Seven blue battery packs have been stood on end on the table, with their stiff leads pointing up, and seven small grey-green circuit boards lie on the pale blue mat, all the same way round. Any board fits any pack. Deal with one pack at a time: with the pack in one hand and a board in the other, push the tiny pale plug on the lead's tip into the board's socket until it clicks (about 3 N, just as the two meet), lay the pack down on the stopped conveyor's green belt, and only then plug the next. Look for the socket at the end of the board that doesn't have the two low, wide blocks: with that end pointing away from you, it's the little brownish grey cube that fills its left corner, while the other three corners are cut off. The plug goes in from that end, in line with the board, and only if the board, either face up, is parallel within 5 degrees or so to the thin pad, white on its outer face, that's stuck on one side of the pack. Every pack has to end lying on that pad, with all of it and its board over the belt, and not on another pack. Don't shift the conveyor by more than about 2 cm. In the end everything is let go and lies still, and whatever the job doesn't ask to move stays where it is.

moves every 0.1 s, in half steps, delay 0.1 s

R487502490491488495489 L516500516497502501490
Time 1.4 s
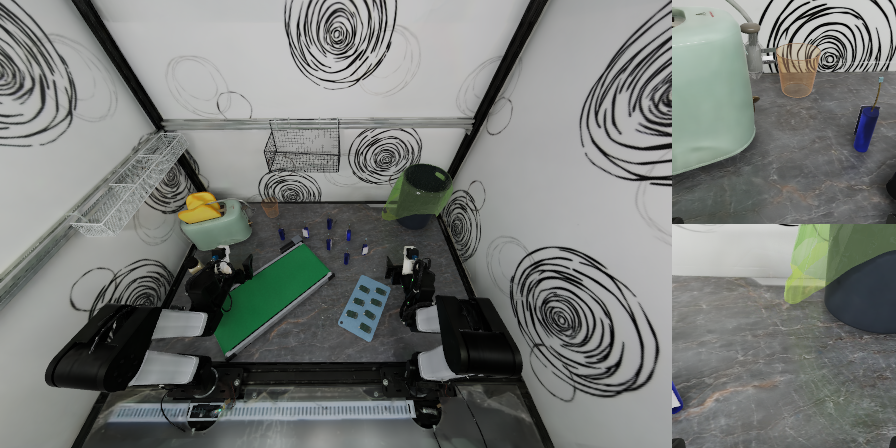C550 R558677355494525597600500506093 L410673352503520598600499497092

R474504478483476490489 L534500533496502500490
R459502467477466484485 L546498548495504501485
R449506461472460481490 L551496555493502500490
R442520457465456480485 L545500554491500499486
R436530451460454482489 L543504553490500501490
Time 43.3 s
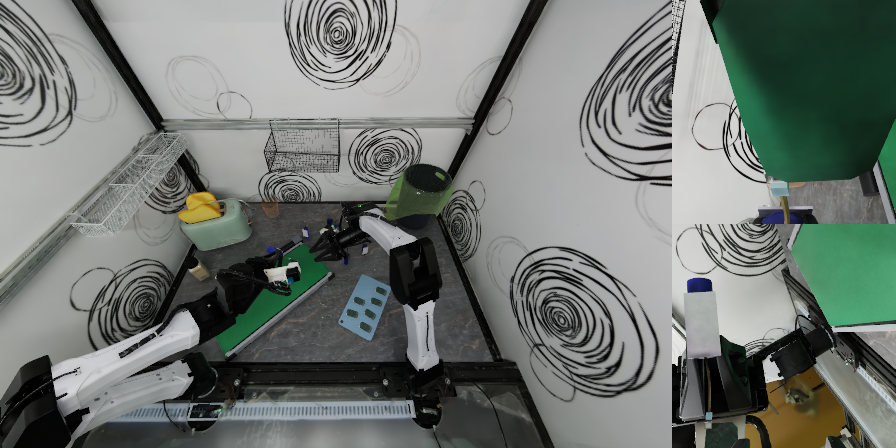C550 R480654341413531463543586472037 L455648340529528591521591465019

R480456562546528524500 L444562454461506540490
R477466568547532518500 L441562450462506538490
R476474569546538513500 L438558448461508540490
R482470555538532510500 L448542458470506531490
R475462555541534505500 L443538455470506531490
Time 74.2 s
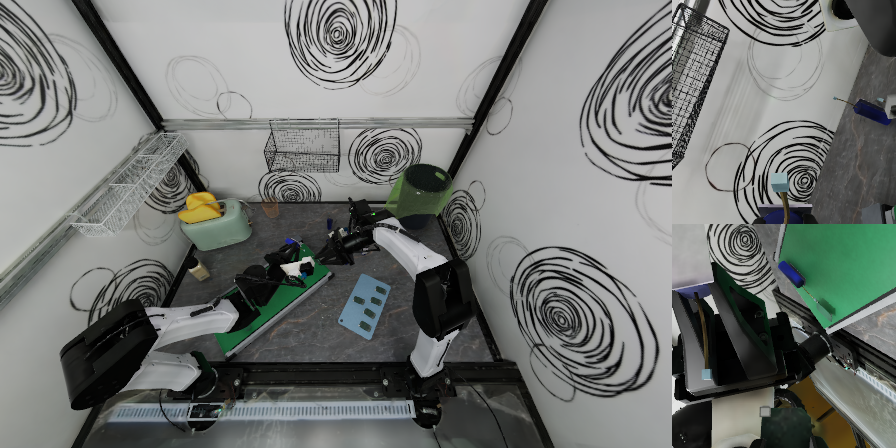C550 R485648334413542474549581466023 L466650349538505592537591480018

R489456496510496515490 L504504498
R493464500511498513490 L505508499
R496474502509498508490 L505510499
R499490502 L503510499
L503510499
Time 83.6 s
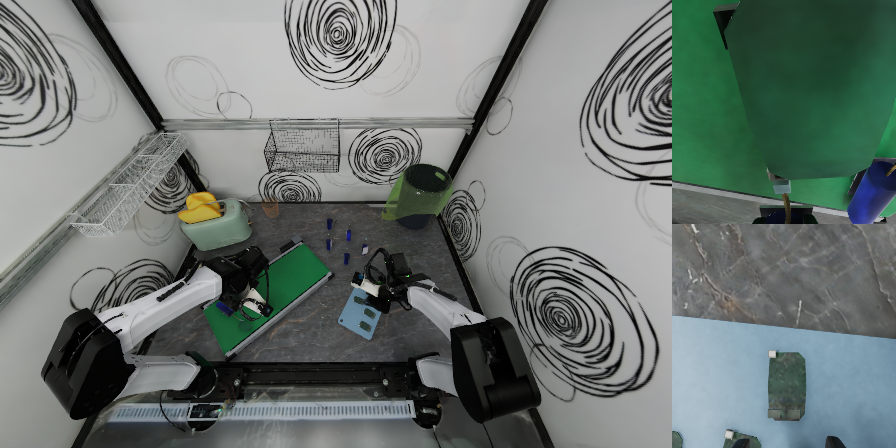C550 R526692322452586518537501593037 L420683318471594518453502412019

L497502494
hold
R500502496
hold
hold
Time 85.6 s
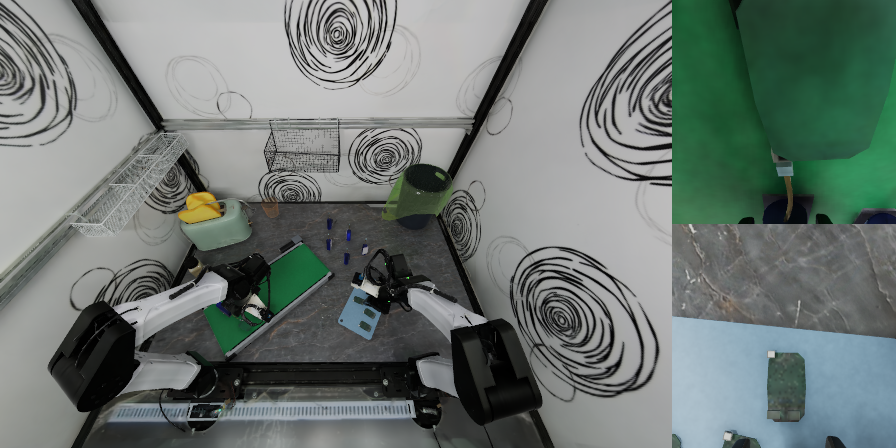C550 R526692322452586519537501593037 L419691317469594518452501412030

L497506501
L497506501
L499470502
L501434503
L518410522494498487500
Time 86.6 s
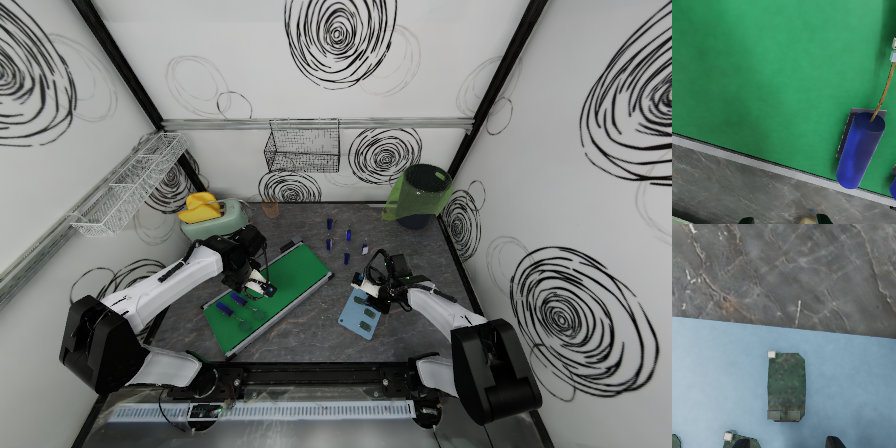C550 R526692322452586519537501593037 L425676329483597514457506410030

L565490540483498458505
L563488543486496460500
L569490549485496457500
L571492550485496454500
L564490546487496458500
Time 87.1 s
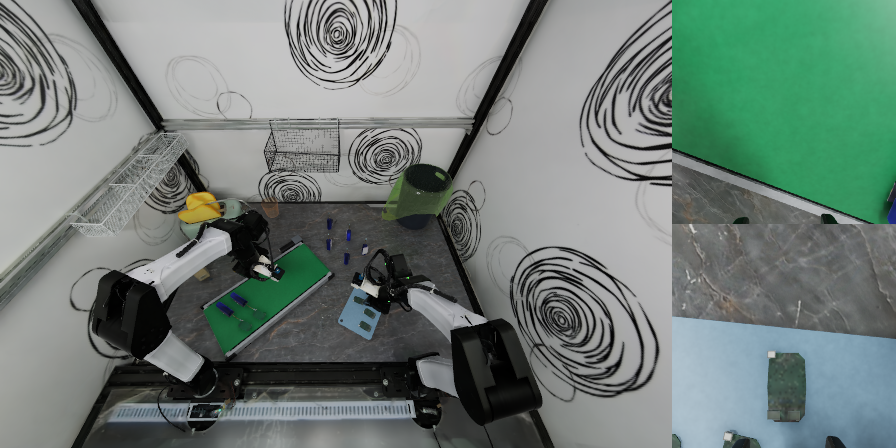C550 R526692322452586519537501593037 L432676336500600506461506408035

L567490548487496458500
L571488550486496455500
L567486548487496458500
L568488551486494455500
L571486550483492453500
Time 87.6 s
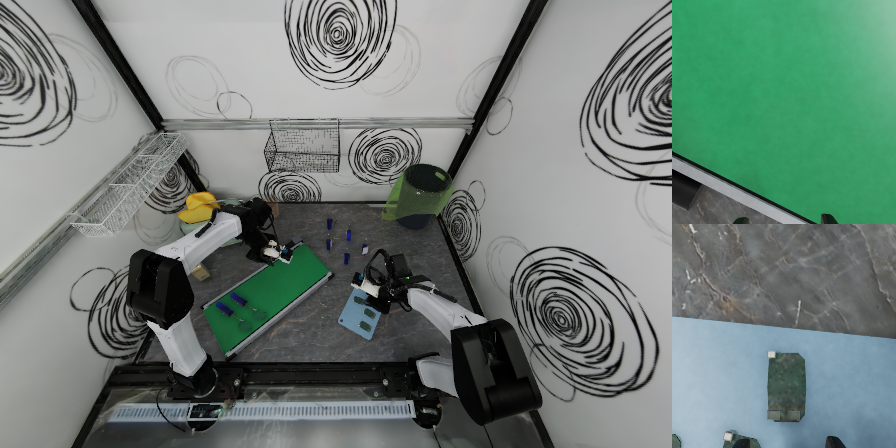C550 R526692322452586519537501593037 L443677350524597500466508406035

L565484544485492457500
L568484546485492454500
L570484547483492453500
L565482547484492456505
L567484548483490453505
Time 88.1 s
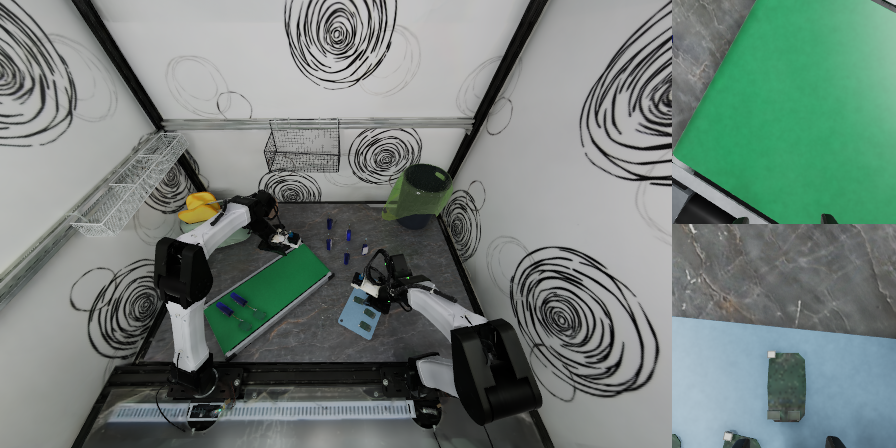C550 R526692322452586519537501593037 L452677360543590495471509405035

L570482547481490452500
L563480543484492456500
L568482546483492453500
L570484547480492451500
L562484540481492457500
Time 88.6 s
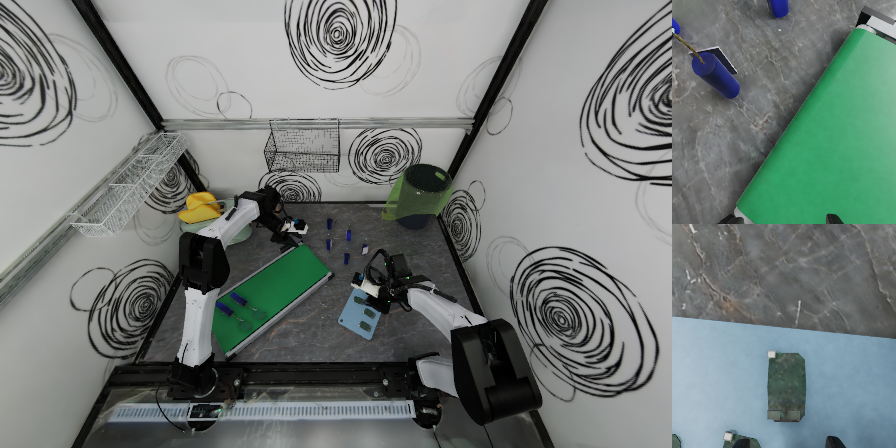C550 R526692322452586519537501593037 L464678372563577493478509403039

L564488537479492453500
L562490529479492453500
L557484528482492455500
L554490522485494454500
L552488518488494456500
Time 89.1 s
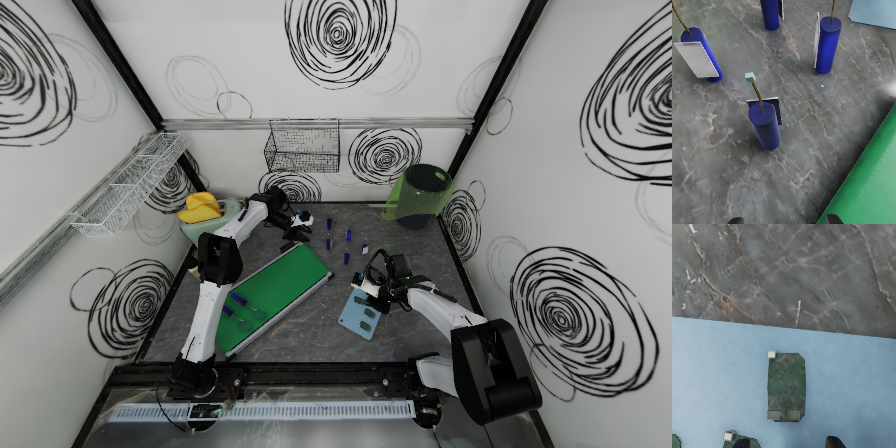C550 R526692322452586519537501593037 L473680380579561490485503401039

L549490515490496457500
L544494512490496462500
L539488509494498466500
L536488505496500470500
L533482503499502474500
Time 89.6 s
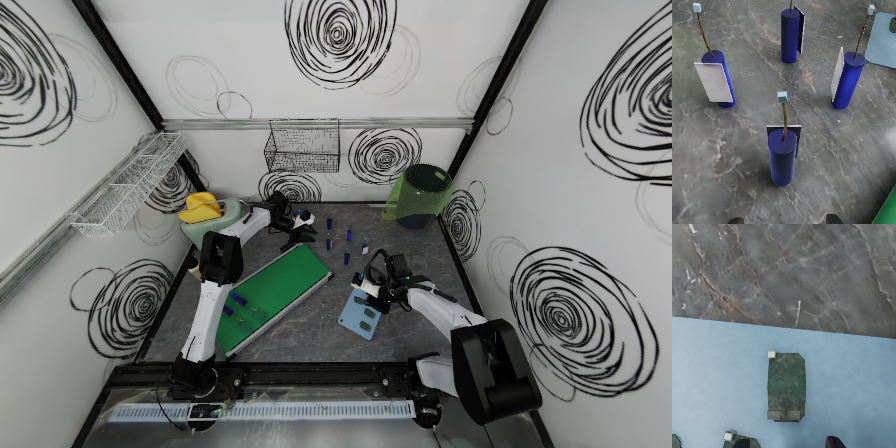C550 R526692322452586519537501593037 L477684382588547491491498400039

L531478502501502475500
L532476500500502477500
L530474496500504479500
L527464497503504483500
L523460497505506484500
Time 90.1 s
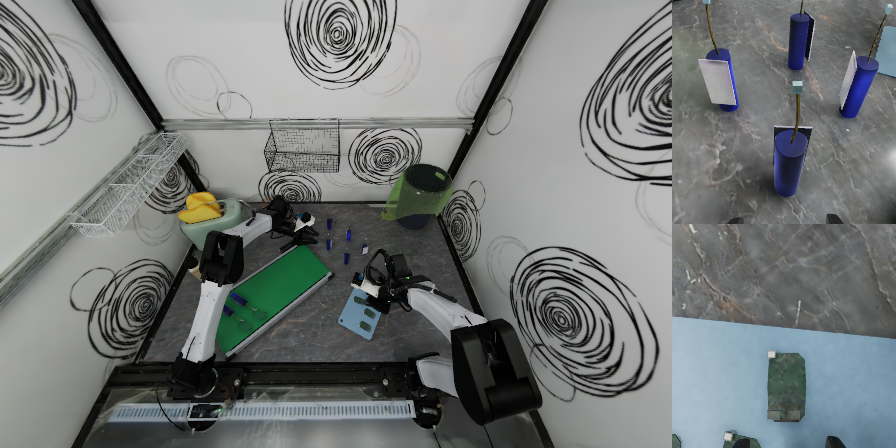C550 R526692322452586519537501593037 L479687383591541493494496400039

L520464493504506486500
L518462492504506489500
L518464492504506489500
L516466493503506490500
L509470496504504493500
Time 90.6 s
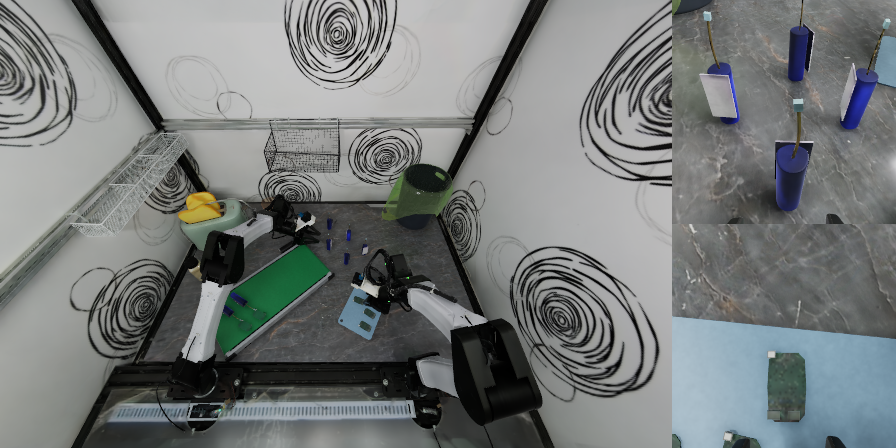C550 R526692322452586519537501593037 L481686383592537492493496400039

L504474500
L501478503
L500484504
L500492504
hold
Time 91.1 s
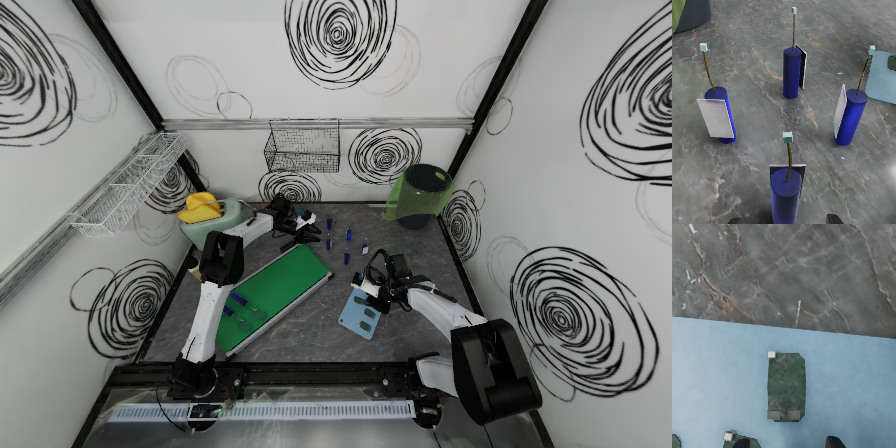C550 R526692322452586519537501593037 L482682382593535491491498400039

L499502502
hold
L499502502
hold
L499502502
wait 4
R484512507 L512514500
R470520513 L523524500
R469522514 L524528498499498502500
R476528518 L527538493
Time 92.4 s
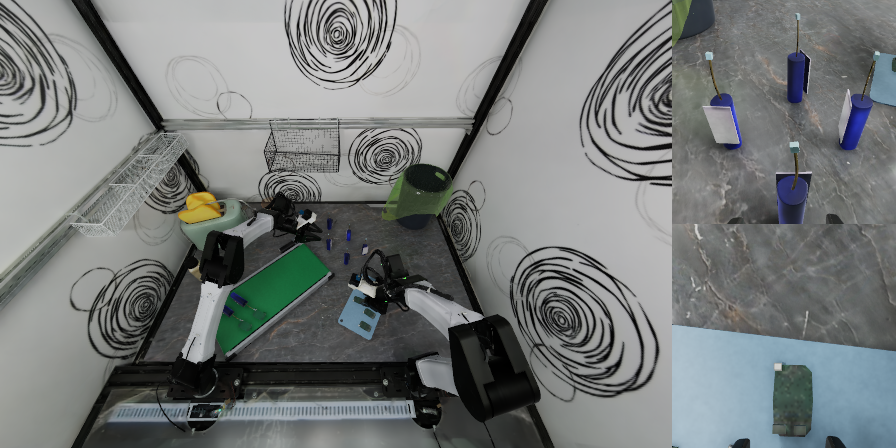C550 R524693321452586518536500593037 L483682383594534492491500400039

R482526520 L525544493494496503500
R483528518 L523540497495496504500
R489524512 L517536498495496504500
R496524507 L513534498495496504500
R501524505 L512540495495496504500
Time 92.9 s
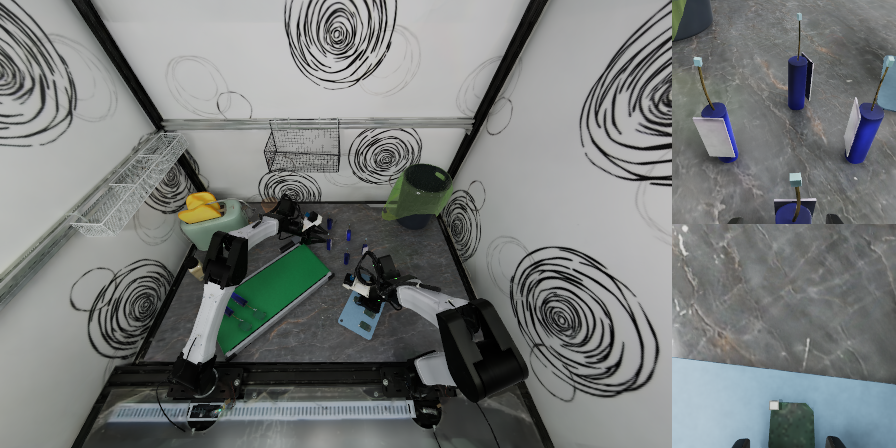C550 R520697324452586518536500593037 L489684382594534492492500400039

R503526502497502501500 L510542494494496503500
R504526500 L513540494494498503500
R507522500 L512536495495498504500
R510518499 L510538494495498504500
R507514500 L507540495495498504500
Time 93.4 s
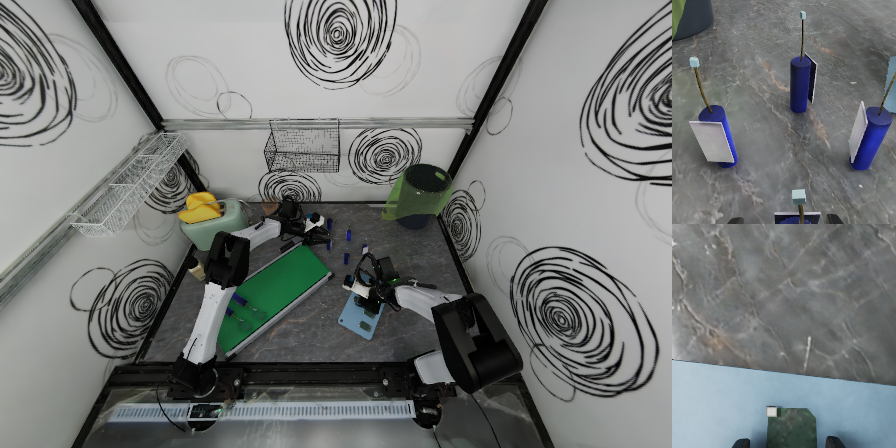C550 R520700323453586518536501593037 L491685382594534493493500400039

R507512500 L503540495493498505500
R504512500 L501540494493498505500
R505512499 L500542493493500505500
R505510499 L500540493493500505500
R505510499 L500542493493500505500
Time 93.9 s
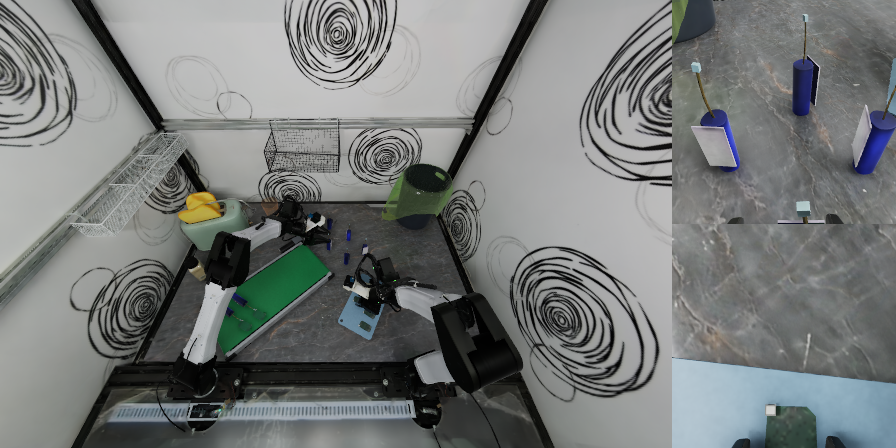C550 R520701324453586518536501593037 L492685382594534494493501400039

R503508499 L500540493493500505500
R501506498 L500540493493500505500
R502506497 L500534493494500503500
R503506495 L499522495
R501506494 L499508497
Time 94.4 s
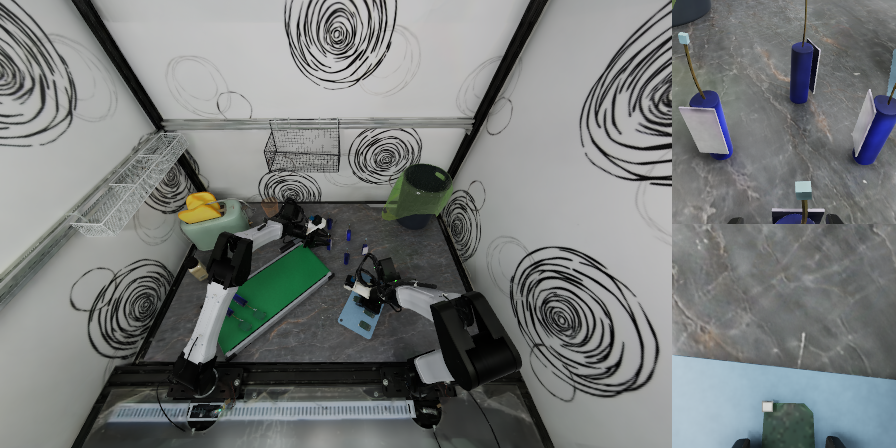C550 R520701324452585519536500593037 L492690382593535493493498400039

R501506494
R501506494
R501506494
R503506495
R503506495
R503506495 L500496500
R503506495
R503506495
R503506495
R503506495 L500496500
R503506495497502498463 L499496502500500500460
R503506495497502498463 L499496502500500500460
R504506493497502498478 L499496502500500500482
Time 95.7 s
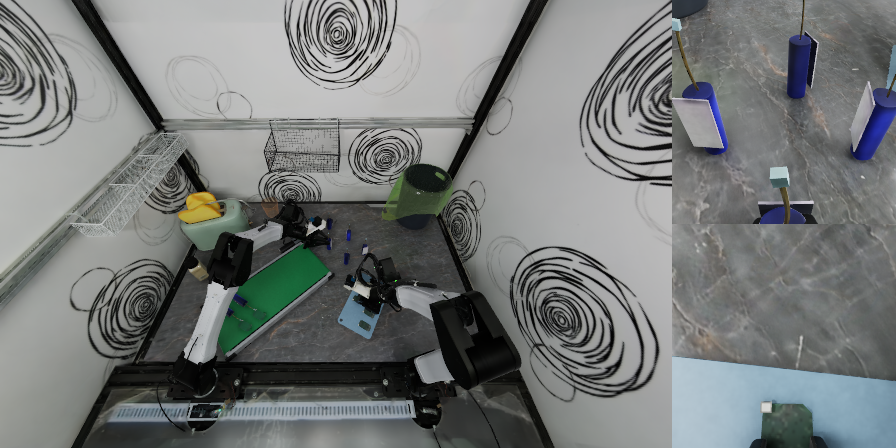C550 R520701325451585519536500593023 L491691381593536493493497400018

R504506493497502498478 L500496500500500500482
R504506493497502498478 L499496502500500500482
R504492493 L496486502
R504478493494502499490 L495474501
R500458496482510503490 L490460501
R498440496470516508490 L486446501
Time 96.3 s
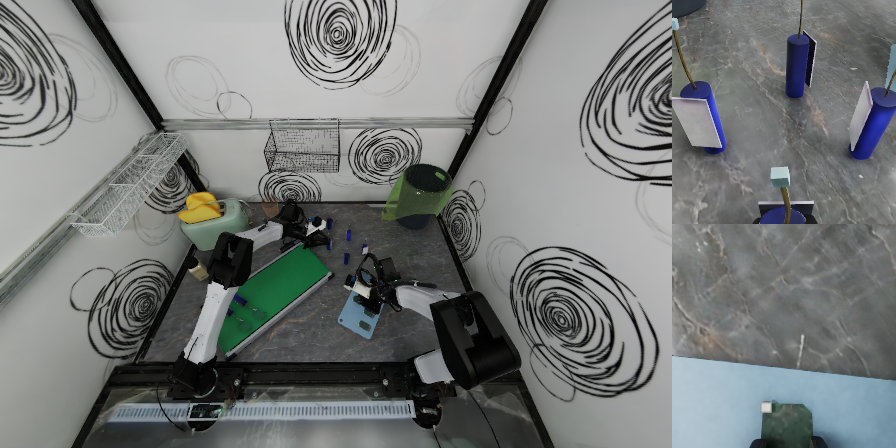C550 R520701324451586517537502593023 L491691381593536492493497400018

R488418505463522513490 L480430498515490502490
R477404512461524519490 L475412495528482504490
R467398509458526522490 L467394490542474508490
R462400501454526524490 L463382500553468508490
R461398500452528523490 L460388498559466506490
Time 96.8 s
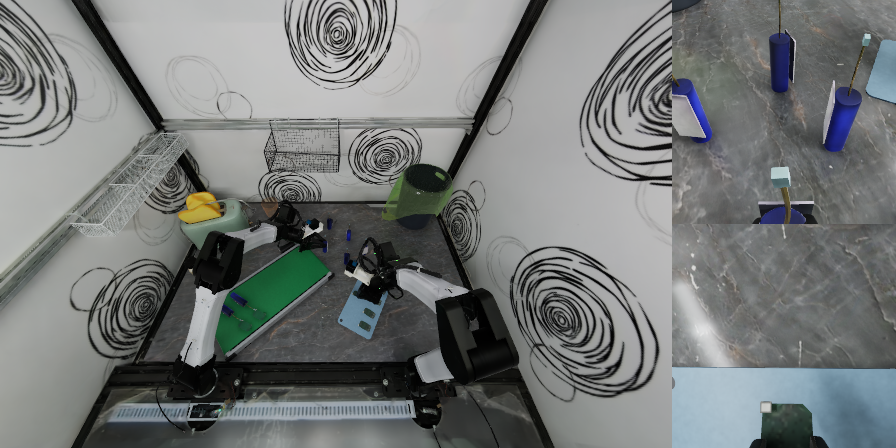C550 R519690325450587504548524584023 L487685375591541499499501400018

R458394501451528525490 L460402493556464507490
R457392503453528526490 L458416489556464507490
R456390500453528526490 L457420487555464509490
R456390500451528525490 L455416486556464507490
R455388502451528525490 L459412483558464508490
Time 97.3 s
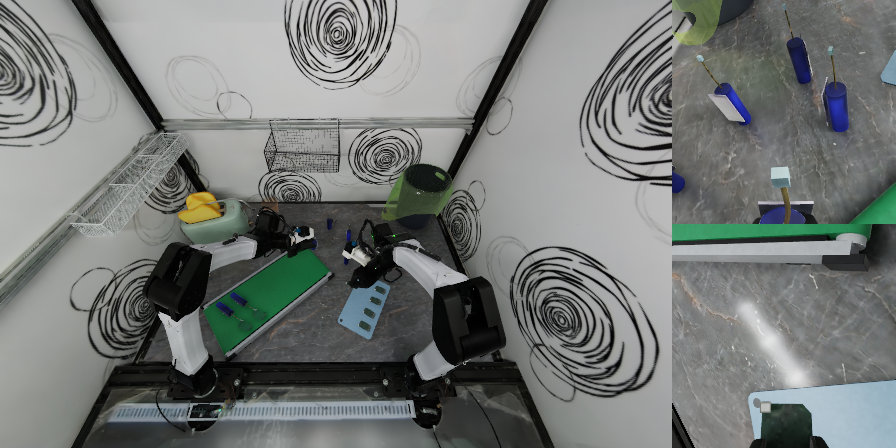C550 R513674328442580489557550565023 L477675367585545527515528405018

R455388502451528525490 L460410482559464506490
R454386499453528526490 L457410482559464506490
R455384497454526524490 L458414485558464508490
R454384499453526526490 L460416486558462508490
R454386499451528525490 L464420486558462508490
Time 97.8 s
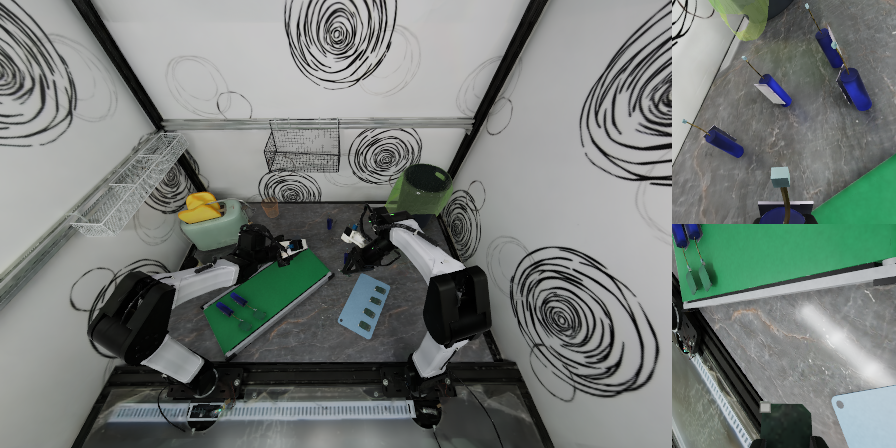C550 R507660331433571480561569540023 L470667359575542551527551418018

R453390498451528525490 L466422487558462508490
R450396494451526525490 L469424489559460506490
R446402494453526526490 L473422491559460506490
R442416492453526526490 L481424493559460506490
R440428491453526526490 L485422498560458504490
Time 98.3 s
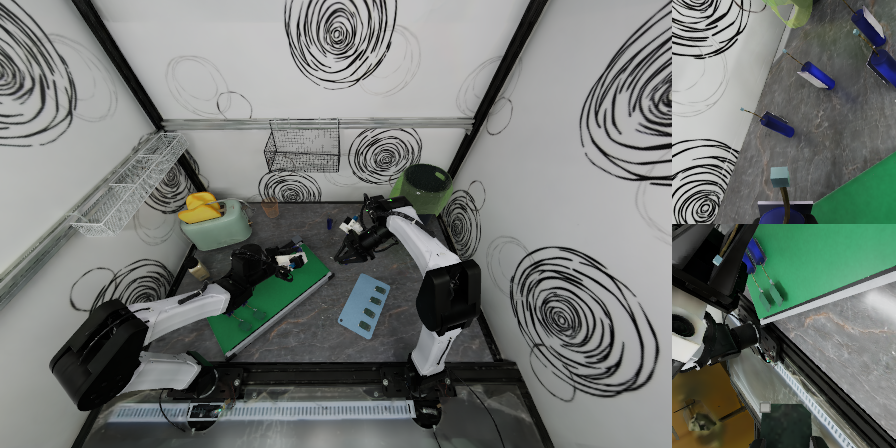C550 R499646332422557474558582504023 L467661351560531574532575442018

R441444494456526528490 L487424502561456503490
R443458495458526529490 L486428504559456502490
R449466496473518523490 L481434510546464496490
R453452501492510521490 L477446512532472493490
R458442506509504521490 L475448511522480490490
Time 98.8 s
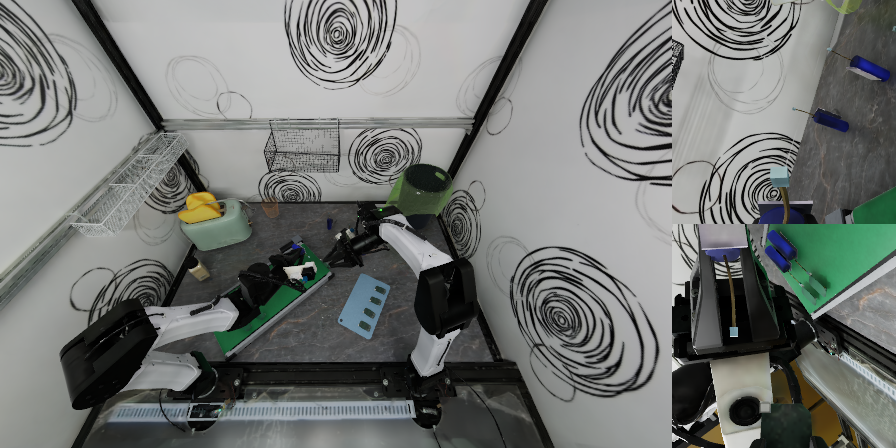C550 R491647331415543471551580468023 L470656348547515587531590469018

R465446501512502519490 L483454506518486489490
R473450498513500517490 L485464505513490489490
R475452499513500514490 L489468503510492490490
R477452500514498515490 L490470501510492490490
R475454499514498515490 L490472501509494492490
